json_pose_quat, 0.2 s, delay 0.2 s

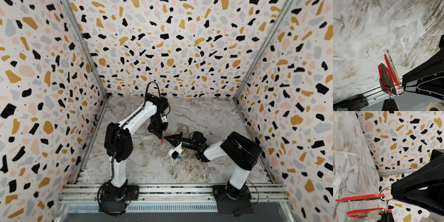R 256 54 152, 29 96 -4, 18 -2 98, 2. L 253 89 171, -27 -18 -94, -25 -94 25, 2. Camera -144 77 874, 64 -3 -76, -1 -100 3
{"right": {"position": [0.256, 0.054, 0.152], "rotation": [0.038, 0.168, 0.699, 0.694], "gripper": 0.002}, "left": {"position": [0.253, 0.089, 0.171], "rotation": [0.112, 0.976, -0.141, -0.123], "gripper": 0.002}}

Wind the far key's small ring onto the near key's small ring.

{"right": {"position": [0.255, 0.055, 0.139], "rotation": [-0.027, 0.251, 0.731, 0.634], "gripper": 0.000}, "left": {"position": [0.253, 0.090, 0.171], "rotation": [0.110, 0.976, -0.141, -0.121], "gripper": 0.000}}
